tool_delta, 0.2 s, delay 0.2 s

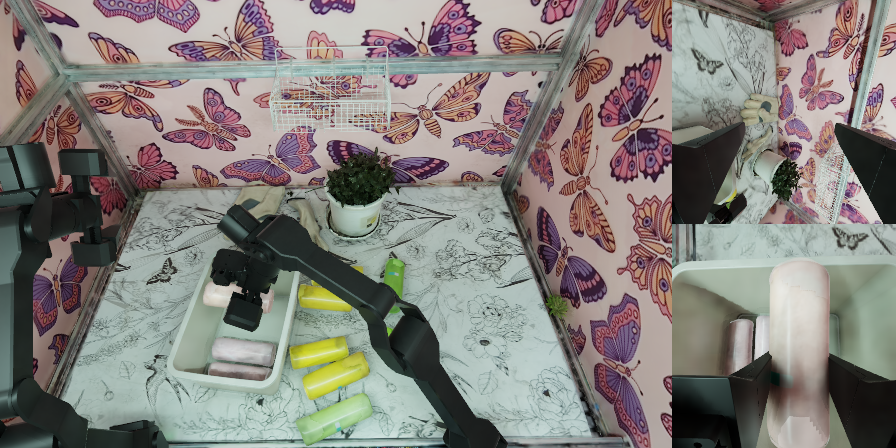R -197 714 392, -46 89 0, 13 6 99, 38. L -400 508 472, 0 62 78, 2 -78 62, 86. Camera 883, -1 77 63, 100 1 0

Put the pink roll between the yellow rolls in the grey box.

R488502525502495501495 L500500500500500500500
